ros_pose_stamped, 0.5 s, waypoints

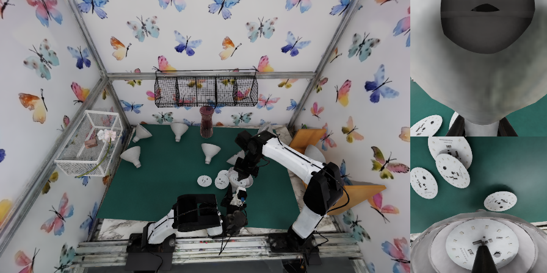R 234 -82 162, -19 28 -94, -43 -88 -17, 0. L 216 -62 102, 99 -15 -2, -15 -96 -25, 33. Camera -149 81 885, 66 0 -75, 0 -100 1
right_pose: {position: {x: 0.2337, y: -0.0816, z: 0.1619}, orientation: {x: -0.963, y: 0.211, z: 0.123, w: 0.116}}
right_gripper: {position: 0.0000}
left_pose: {position: {x: 0.2157, y: -0.0622, z: 0.1016}, orientation: {x: -0.700, y: 0.144, z: -0.699, w: 0.038}}
left_gripper: {position: 0.0335}

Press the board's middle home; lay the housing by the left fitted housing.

right_pose: {position: {x: 0.2360, y: -0.0811, z: 0.1598}, orientation: {x: -0.962, y: 0.211, z: 0.127, w: 0.115}}
left_pose: {position: {x: 0.2147, y: -0.0601, z: 0.0959}, orientation: {x: -0.703, y: 0.147, z: -0.694, w: 0.045}}
left_gripper: {position: 0.0000}
